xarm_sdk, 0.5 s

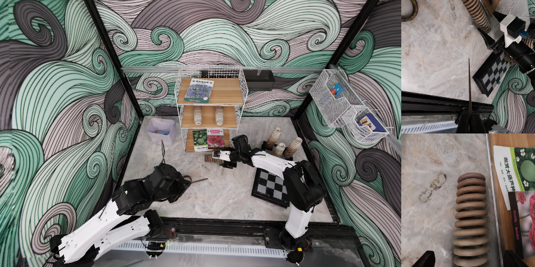R 366 -4 71, 28 59 -76, 94 -2 33, 65. L 141 146 246, 47 -52 -71, 48 -52 70, 3. Camera -101 60 897, 61 7 -79, 8 -100 -2
right.set_servo_cartesian([365.9, -4.1, 71.1, 156.4, -34.2, 102.5])
right.set_gripper_position(605)
left.set_servo_cartesian([140.7, 145.6, 245.9, 135.3, 0.4, 42.2])
left.set_gripper_position(26)

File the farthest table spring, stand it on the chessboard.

right.set_servo_cartesian([380.2, 8.1, 43.1, 155.3, -34.1, 103.1])
right.set_gripper_position(607)
left.set_servo_cartesian([140.7, 145.7, 245.8, 135.4, 0.3, 42.2])
left.set_gripper_position(0)
